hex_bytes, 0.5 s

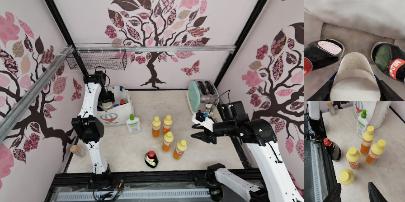R 200 533 262, -72 65 23, 31 1 95, 44. L -301 644 522, -6 98 17, 96 1 28, 66. Camera 856, 0 76 64, 100 0 0

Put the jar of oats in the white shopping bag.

8008008008008008007F77DA7EF94C8037E880FB51
